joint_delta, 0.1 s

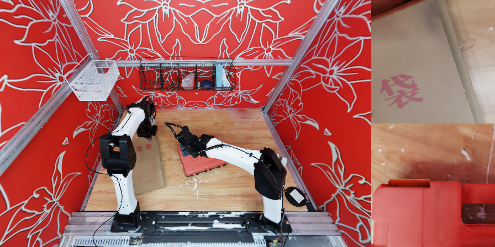R joints 53 116 93 -39 18 29, 341 53 104, 51 16 -85, 32 -95 2, 0. L joints -3 120 108 -78 0 2, 401 277 107, -1 0 -100, -9 -100 0, 0. Camera -59 63 787, 65 1 -76, 0 -100 -1

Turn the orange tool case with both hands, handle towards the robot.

R471447446454448465500 L495501501501501500500
